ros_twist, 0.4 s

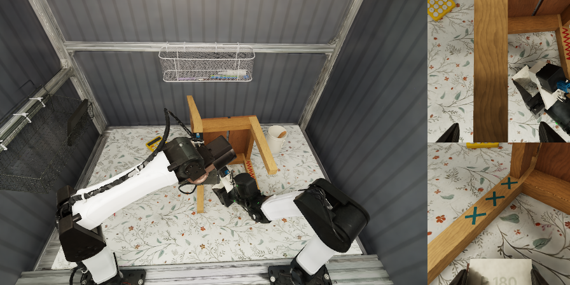R 318 -54 67, 65 56 -52, 66 -75 0, 54. L 251 21 264, 55 -1 -84, 1 -100 2, 70. Camera -121 -5 805, 68 -3 -73, -2 -100 2

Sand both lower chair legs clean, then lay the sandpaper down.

right_twist: {linear: {x: 0.088, y: 0.072, z: -0.016}, angular: {x: -0.03, y: 0.03, z: -0.06}}
right_gripper: {position: 0.050}
left_twist: {linear: {x: 0.001, y: 0.000, z: -0.001}, angular: {x: -0.01, y: 0.00, z: 0.00}}
left_gripper: {position: 0.070}
